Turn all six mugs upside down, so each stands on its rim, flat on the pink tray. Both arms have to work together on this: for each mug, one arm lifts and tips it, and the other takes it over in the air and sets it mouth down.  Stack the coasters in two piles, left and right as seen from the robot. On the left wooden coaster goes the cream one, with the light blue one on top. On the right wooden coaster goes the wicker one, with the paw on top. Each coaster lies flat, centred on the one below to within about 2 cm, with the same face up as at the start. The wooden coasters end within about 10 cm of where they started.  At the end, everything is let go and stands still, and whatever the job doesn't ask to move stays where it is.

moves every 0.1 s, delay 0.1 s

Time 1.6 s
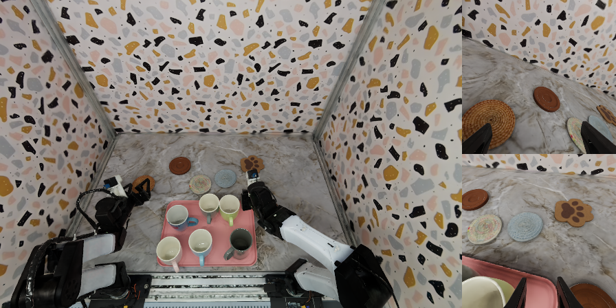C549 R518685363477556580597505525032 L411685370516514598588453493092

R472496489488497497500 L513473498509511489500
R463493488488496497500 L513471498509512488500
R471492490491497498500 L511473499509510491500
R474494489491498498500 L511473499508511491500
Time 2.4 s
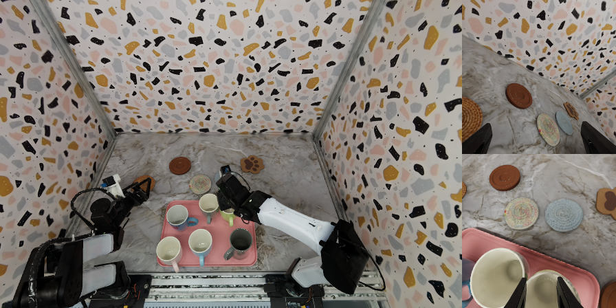C549 R495682358471572563593506536032 L417680368535506593573435477092

R471498486489496494500 L511470501507513492500
R461497484488495494500 L513469501507514490500
R470497487490496495500 L511472501507512492500
R473499485490496494500 L511472500506512493500
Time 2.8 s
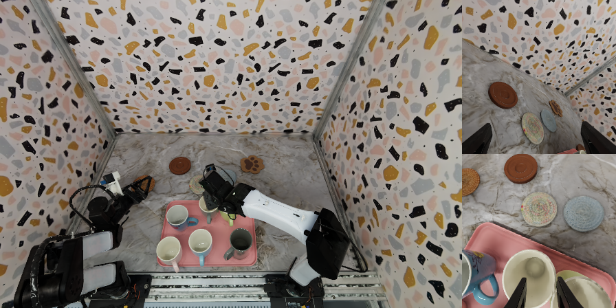C549 R483681355471578555591505541032 L420676368545501589563429469092

R473501484490496493500 L511471499506513493500
R467500484490496492500 L511470499506514493500
R472500484491496493500 L510473499505512494500
R480501485492497493500 L509476498504512495500
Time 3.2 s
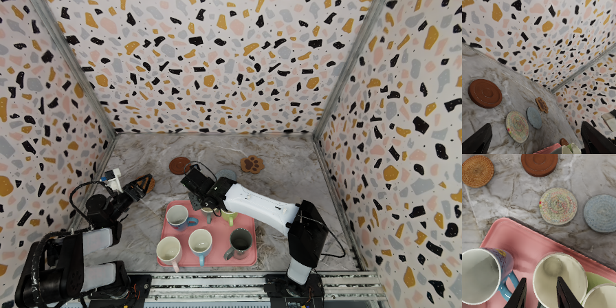C549 R472681352472583547589504546032 L423672368554497584553424463092

R487502487492498493500 L508478498504510496500
R488502489493498494500 L507479499504509496500
R489502489494498494500 L506481500504508497500
R492503489495499495500 L504482500504507498500
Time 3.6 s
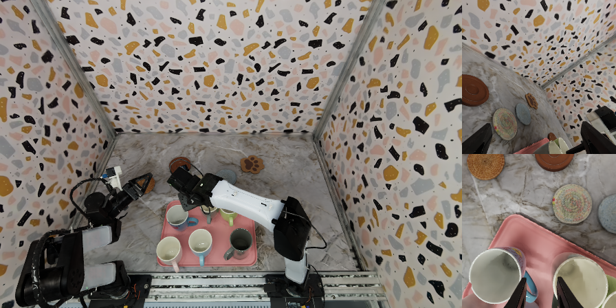C549 R465681350474587542587502549032 L425669367561494579545420460092

R494502490495499495500 L503482500505506499500
R495501492496500496500 L503482500505505499500
R495501493496500496500 L502483501505505499500
R494501493496499496500 L502484501504504499500
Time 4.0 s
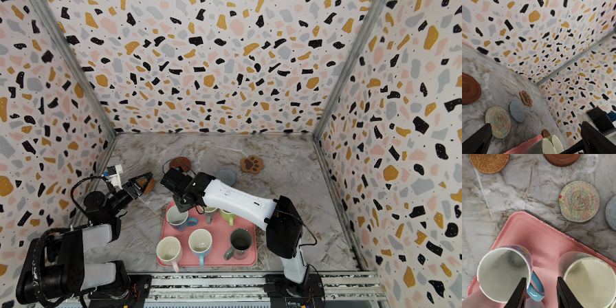C549 R462681349476589539587501550032 L427667367565493576541419458092

R495501493496499497500 L502484501504504500500
R498501493497500497500 L501485501505503500500
R501501494498500497500 L500486501505502501500
R502500495 L499487501505502501500
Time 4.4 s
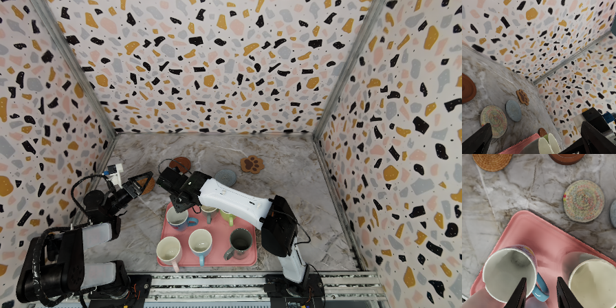C549 R460682348477590537586501551032 L427666367567492574538418457092

R501500496 L499488501505501501500
R501500497 L499488502505501501500
R501500497 L499490502504501501500
R501500497 L499493501503500501500
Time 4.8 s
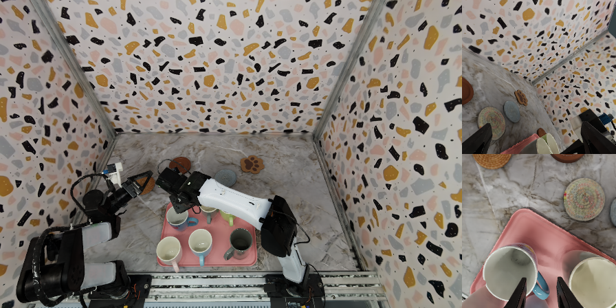C549 R460682348478590537586500551032 L428665367568491573538419455092

R502500498 L499497500
hold
hold
hold
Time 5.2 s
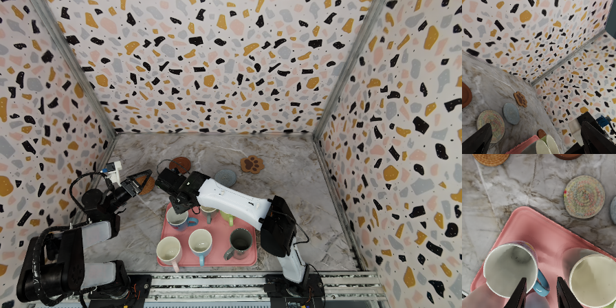C549 R460681347479591536586500551032 L427663367568490573538420453092

hold
hold
R498515500500498501500
R496530500500496501500
R495544499500494500500
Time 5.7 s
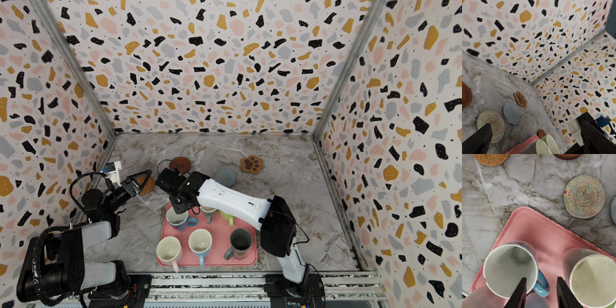C549 R460683347479591536586500551032 L427663367568490573538420453092

R495532499500495501500
R491525500501494503500
R489525500501494504500
R492527499501495502500
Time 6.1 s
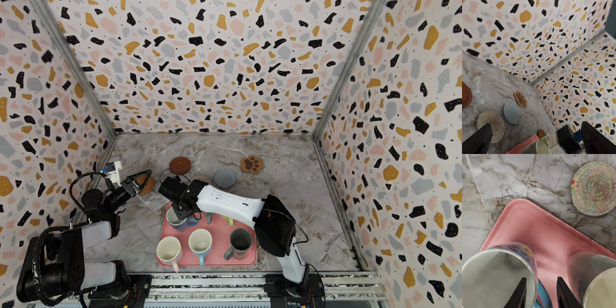C549 R460694346479591535585499553032 L427663367568490573538420453092

R494524498500496502500
R494517499501497502500
R495512498500497502500
R497508498500497501468
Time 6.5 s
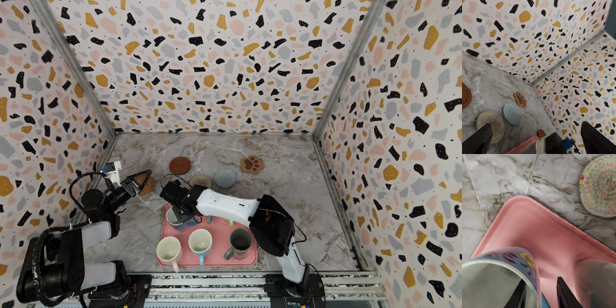C549 R459699347478591535584500554032 L427663367568489573538420453092

R498507498500497500468
R500508497500497499487
R501508497499498499492
R501508497499498499491
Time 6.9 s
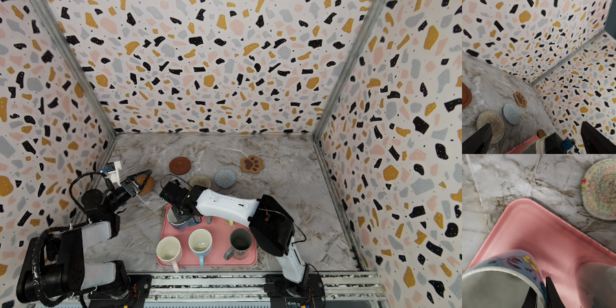C549 R458699347477591535584500555009 L427663367568489573538421453092

R501508497499498499491
R501493497499499500491
R502478497
R502463497499500501491
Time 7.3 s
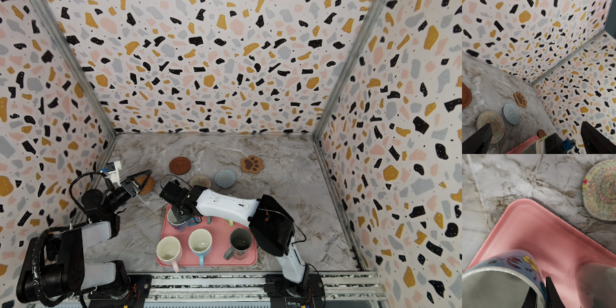C549 R458699347477591535583500556009 L427663367568489573538421453092

R502462498
R502453501499505510491
R505449502498509518491
R509448502497513524491
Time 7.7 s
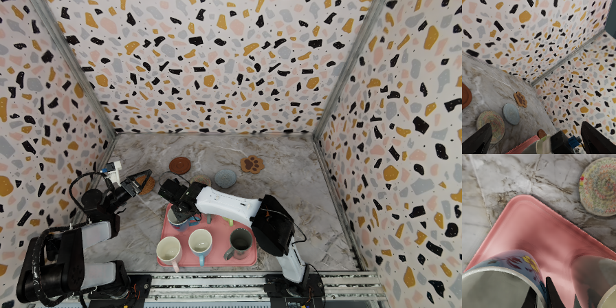C549 R459696345479592532583500555009 L427663367568489573538421453092

R511444505498516529491
R507444509499517532491
R502448510499517534491
R500451509498516535491
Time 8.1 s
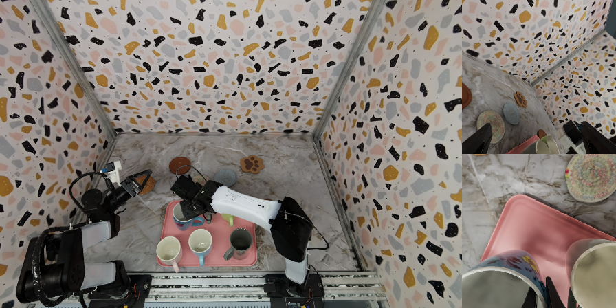C549 R466690344469590531589516543009 L427663367568490573538421453092

R499450509498516536491
R498448510499515538491
R497445511499514539491
R497443512500513540491
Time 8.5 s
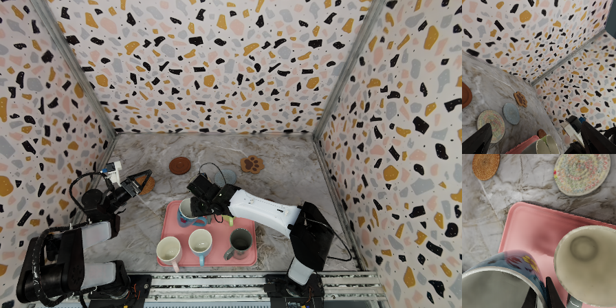C549 R472688344456584532589536527009 L427663367568490573538420453092

R496442512500512540491
R497441512501511541491
R497441511501510542491
R498440511502509542491 L513498493499508498500
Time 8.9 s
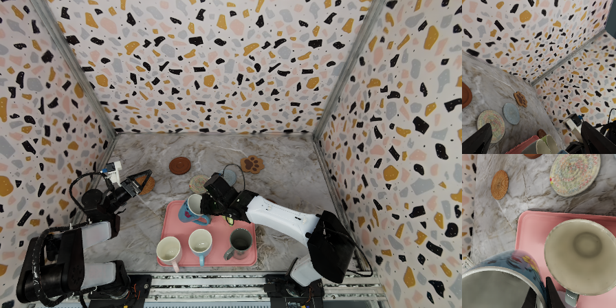C549 R477686345440572535579560511009 L427663367568490573538420453092

R498438511502508543491 L527495485498516497500
R492439511505505536491 L526495486498516497500
R494437511506504536491 L532492481499520497500
R496436510506503538491 L535489479499522497500
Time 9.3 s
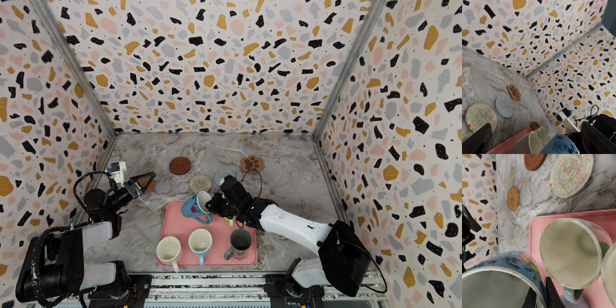C549 R481685346431561538566575500009 L432663364575490566532418452092

R497439509507502533491 L528489483500518497500
R500439509507502534491 L532488481499520498500
R501436509509501537491 L534486480499522498500
R500438507510500533491 L527487486499518498500
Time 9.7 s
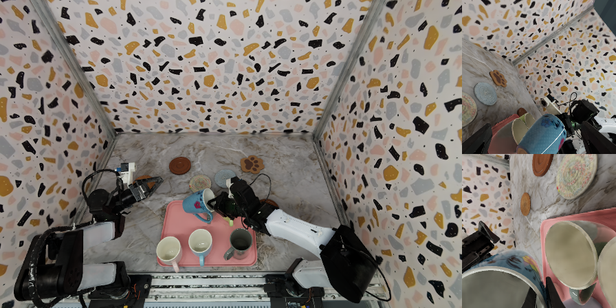C549 R483683347423549540551586493009 L441662358585490552521416449092

R503438507510499535491 L530485484499520498500
R503434507512498536491 L530487484498520499500
R503436506512498533491 L526489487498518499500
R503437505513497529491 L526491490498515499500
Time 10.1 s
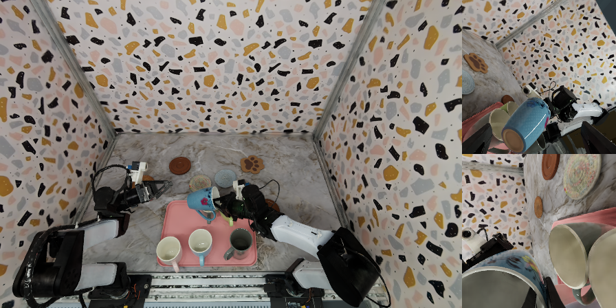C549 R487683348416535542533594488009 L450660352594490534510415447092

R500437503514496527491 L523493494498510499500
R501442502515496524491 L523493496498508499500
R502449502513497521491 L520494499498506500500
R501453502513497518491 L515494503498504500500
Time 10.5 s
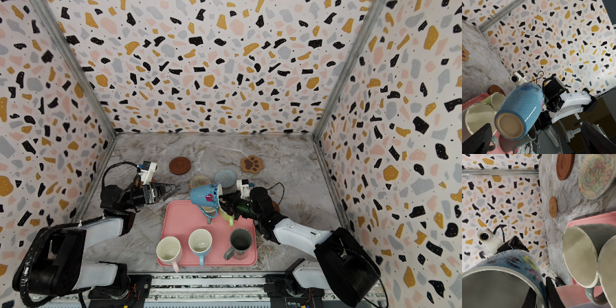C549 R488679349412522542519598488009 L458658348597490522503415448092

R501454502513497517491 L512495504
R501455502513498515491 L511495504499502499500
R502457502513498515491 L512495504
R502458502512498514491 L511494504500502499500
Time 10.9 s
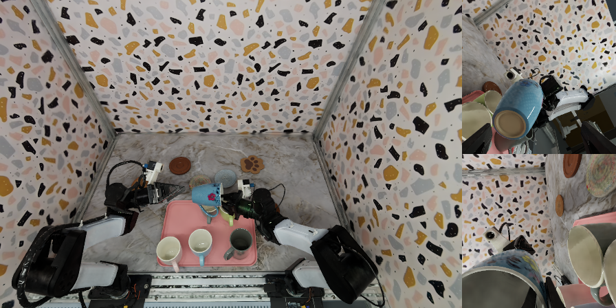C549 R489677349410516542512599489009 L461658346598491518501414449092

R503460502512499514491 L511494505
R502460502512499512491 L508496506
R501460501512499511491 L506497507
R501460502512499511491 L504497507
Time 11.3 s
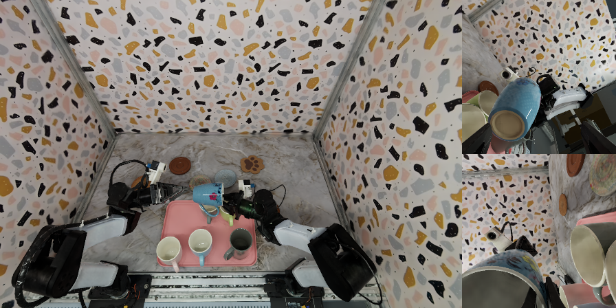C549 R490677349410513541509599489009 L464658346598490516500414449092

R501461502512499510491 L503497507
R501461502513500510491 L503497507
R500464502512500509491 L503497506
R500468501511500508491 L503498505
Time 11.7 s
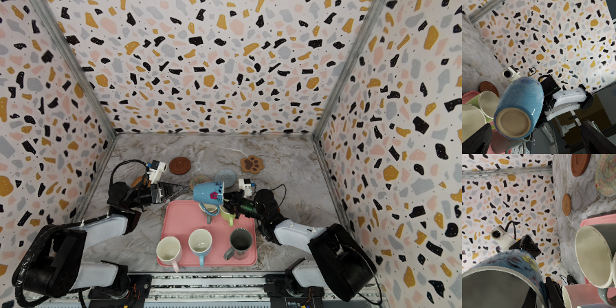C549 R490675349409510541506599491009 L464657346598490516500414449092

R500472501509500506491 L502499503
R500478501507500505491
R500485502505500503491
R499492502
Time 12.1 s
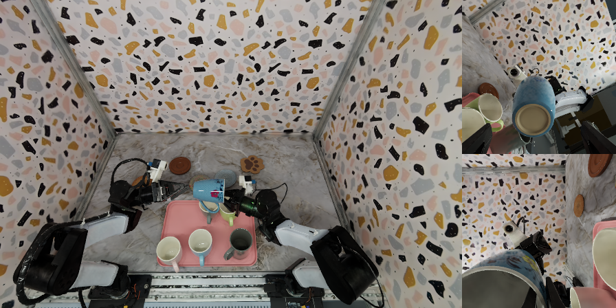C549 R490668349409501541501600498009 L464657347598490517500414449092

R499498502
R499501502
R500503501
R500503501
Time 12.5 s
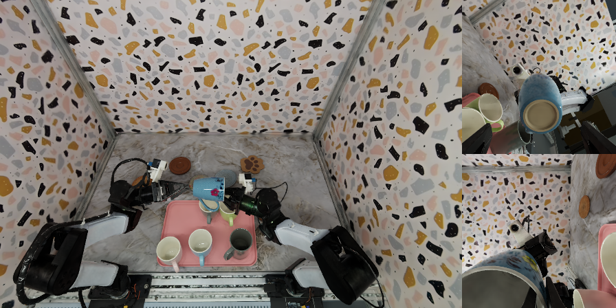C549 R490666350409499541499600501009 L464657347598490517500414449092

R500504501
R500504501
R500504501
R500504501
R500503500
R500504500
R500503500 L515500499
R500503500 L530500498500500501500
R500503500 L529500498
R500502500 L530501502500497502500
L531502505500495502500
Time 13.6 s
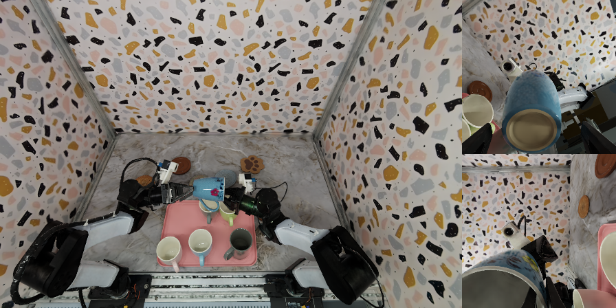C549 R490667350409500541500600500009 L473656345599490512498414449092

L525501505500495502500
L523502505500495501500
L519502507500495501500
L517501506500496500500
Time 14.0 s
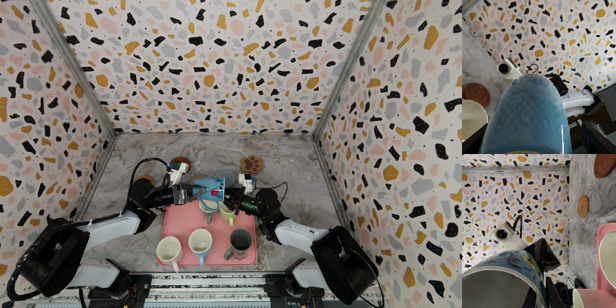C549 R490667350409500541500600500009 L482657344599492514501414449092

L514499503
L506498503501497500500
L502498504
L501497503501498499460
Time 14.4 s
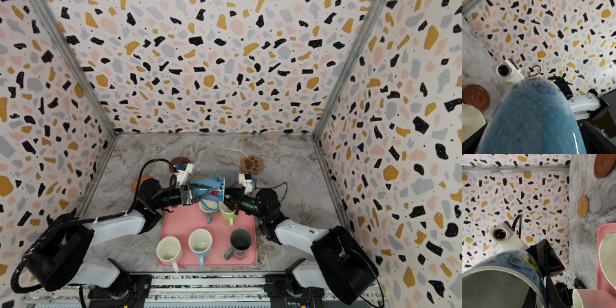C549 R490667350409500541500600500009 L487657345598493516502414449092

L500497501501499499460
L500497500501500499460
L499497501501500499460
L499497501501500499460
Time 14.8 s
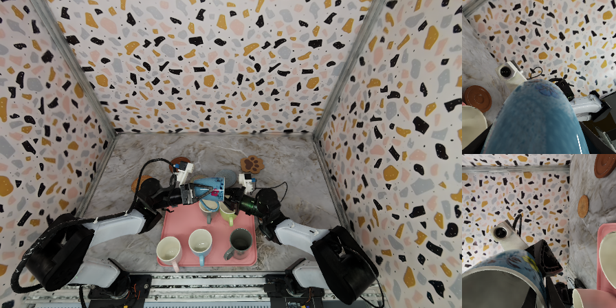C549 R490667350409500541500600500009 L487658345598493517503414450080

R500501500500500500523 L500497500
R500501500500500500523 L500497499
R500501500499500500519 L500496499
R500506500 L499492499503500498490
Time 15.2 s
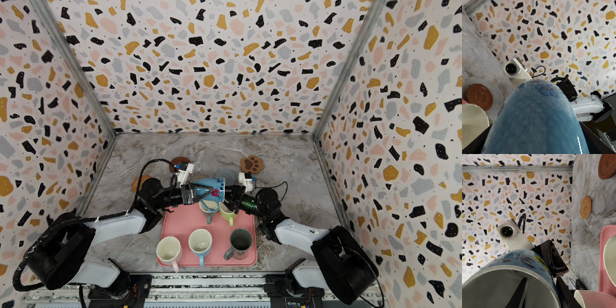C549 R490665350409498541499600502031 L487659346598495517504413451080

R500506500 L499492498503500498490
R500506499 L499492498503500498490
R515507500 L499492498503500498490
R530507501 L499492499503500498490
R537508500 L499493499503500498490
R539507498496499498500 L499494499
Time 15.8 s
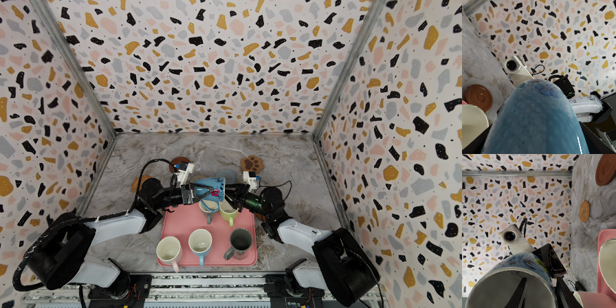C549 R495665352410498544498600502031 L488658345598494517503413450080

R537507497493498498500 L499495499
R534511497491498498500 L499496499
R532511500487499499500 L495499500500497504490
R530510504484499500500 L490502500498493508490
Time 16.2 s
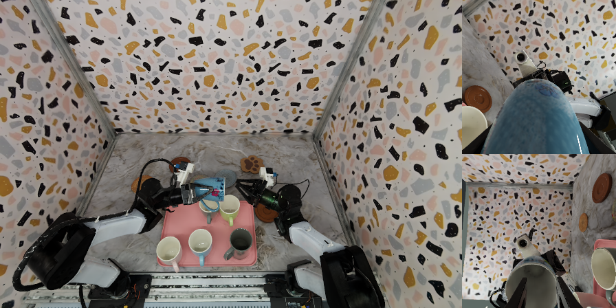C549 R509661355413496548498600505031 L488658345598493517503414449080

R528508506483500500500 L488506501497491511490
R528501509484501502540 L486513504496490515490
R529497511484502503540 L486524507493489518490
R527498510484502503540 L487528509492490519490
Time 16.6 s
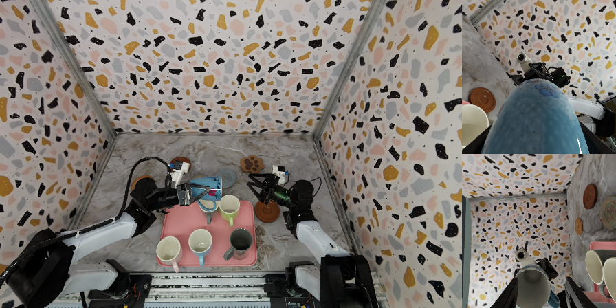C549 R522659360416500554496600494071 L484656344597501524514415449080

R529498511484502504521 L486525508492490520490
R530498511483502505512 L485522507493490521490
R528500511483502506500 L485519505494492520490
R516506506485500505500 L482520504495492523490
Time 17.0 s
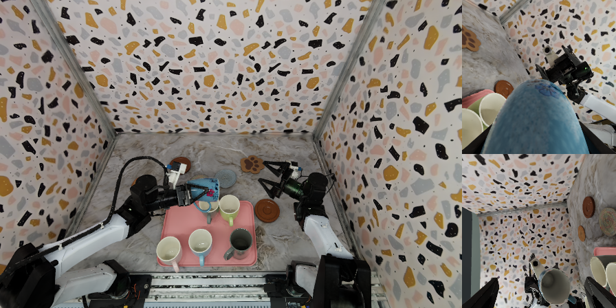C549 R532655365420501560492599488091 L481659345593516533530416454080

R504511500488498504500 L480524503494493526490
R497513497490497503500 L477525502493493528490
R497512498491497502500 L476525500493494530490
R498512498492498502500 L475527498493496531490
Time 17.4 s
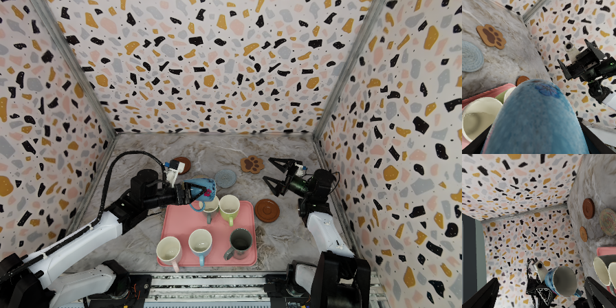C549 R535654366420502560490598483091 L476662347584538539553426459080

R498511498492498502500 L474527496493497532490
R498509499494498501500 L475529495492499532490
R499506499496499501500 L476532494490501533490
R499504499 L476534493489503533490
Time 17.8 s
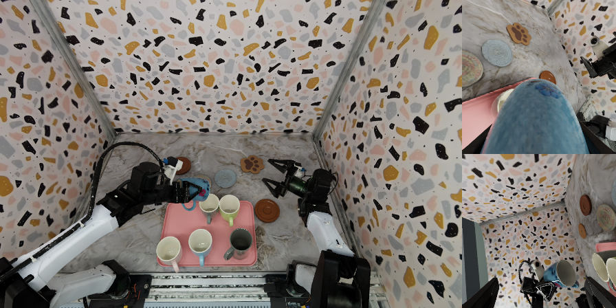C549 R535656366419504559489597478091 L470663349572555543570439462080

L476534491489504533490
L475532489489505533490
L474529489488506533490
L474528489488507532490
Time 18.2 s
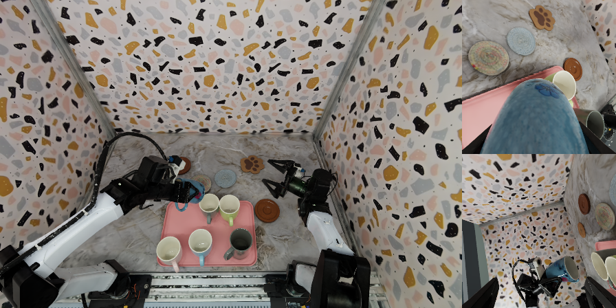C549 R535657366419505559488596476091 L465668350555574539583459462080

L473528487487508532490
L477525485488506525490
L477524484487507524490
L478522484488506522490
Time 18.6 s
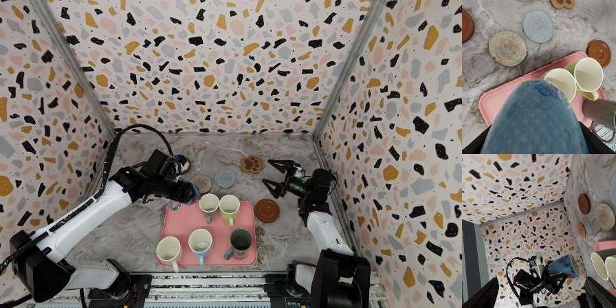C549 R535657366419505559488596476091 L461672350538586534588477459080

L479520486488507522490
L482518485488505518490
L481518484488505518490
L481517484487505519490
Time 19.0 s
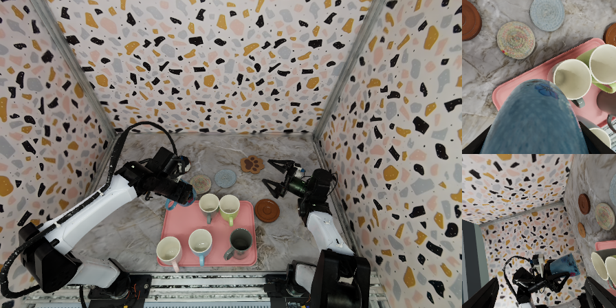C549 R535657366419505559488596476091 L458673350528591530589488455080

L480518484487506520490
L480518484487506519490
L481517482488504516490
L483515481488503513490
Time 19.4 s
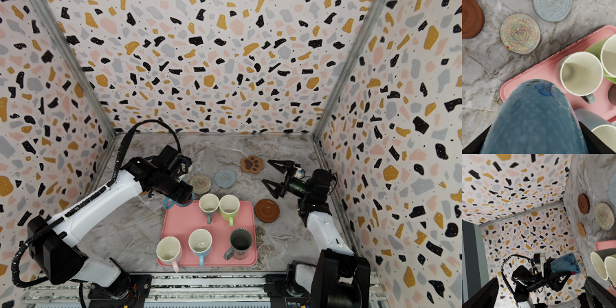C549 R535657366419505559488596476091 L456675351520594526587495452080

L486512482489502510490
L487512484489501509490
L488512484490501509490
L488513484490501509490
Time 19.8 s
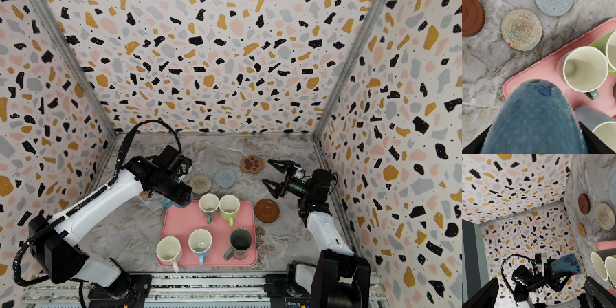C549 R535657366419505559488597477091 L456675350517595525587498450080

L488512484490500508490
L489508486492500506490
L491505488494500504490
L494502491496500503490
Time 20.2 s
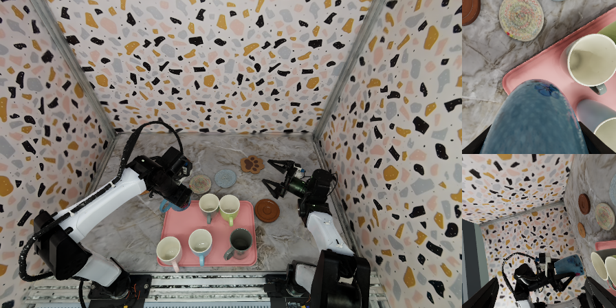C549 R535657366419505559488597477091 L454678348512597520587499450080

L496501494497500502490
L498500497
L499501499
hold
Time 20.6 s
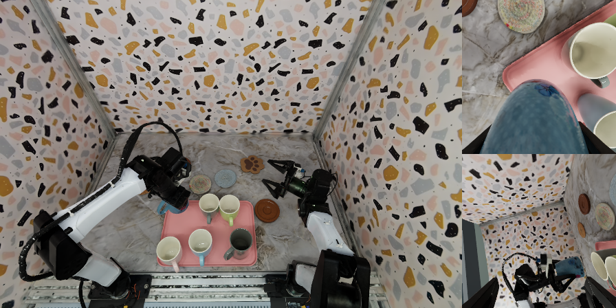C549 R535657366419505559488597477091 L453678346510598517586500450080

hold
hold
L500516500
L500531500501500499490
L500545500
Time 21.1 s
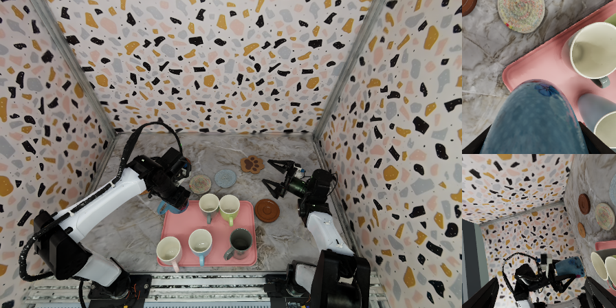C549 R535657366419505559488597477091 L452680346510598516586500450080

L501536501
L505529505505500496490
L507529509507500495490
L505538506506500496490
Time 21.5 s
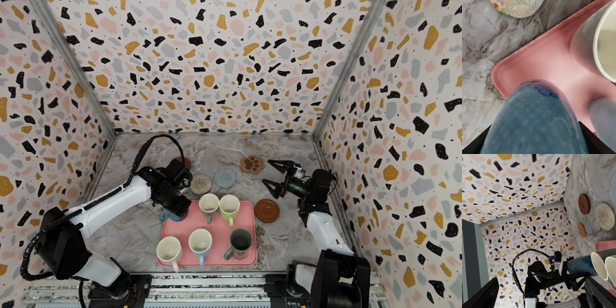C549 R535657366419505559488597477091 L452694345509599514586500450080

L503538504505500497490
L504535506505500497490
L505528508505500497490
L505524508504500497490
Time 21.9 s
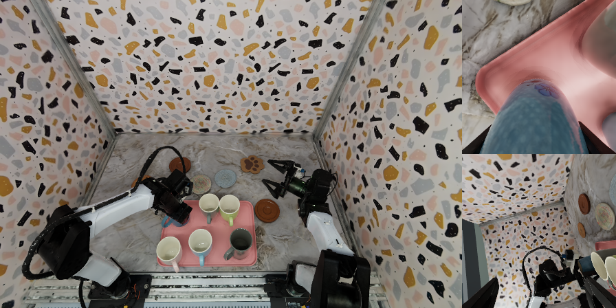C549 R535657366419505559488597477091 L451704344509598515587500450080

L504518506503500498490
L503514504503500498490
L502510502
L500508501
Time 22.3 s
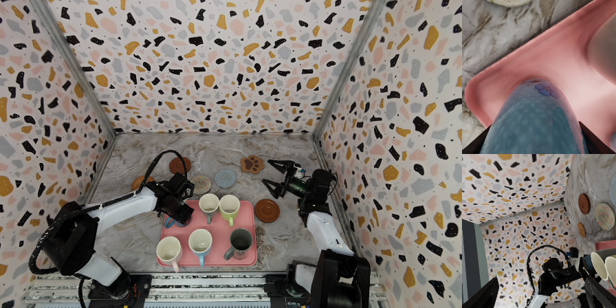C549 R535657366419505559488597477091 L452709346511598518587499450080

L500507500501500499514
L499507499500500499512
L499507498500500500511
L498508496
